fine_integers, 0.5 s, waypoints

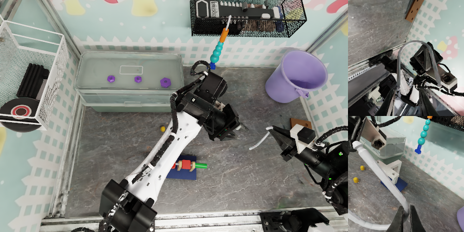R 299 -198 229, 78 57 -27, 63 -73 26, 7. L 284 -64 259, -25 -85 -46, 39 -52 76, 29. Camera 127 179 750, 40 -8 -91, -4 -100 7
29884,-19843,22895,-21084,-10299,-17489,740,28364,-6410,25920,20694,2707,-5079,2913

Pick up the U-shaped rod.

30366,-18929,26405,-19598,-9913,-19730,0,27670,-7436,25655,20136,2768,-6176,2788
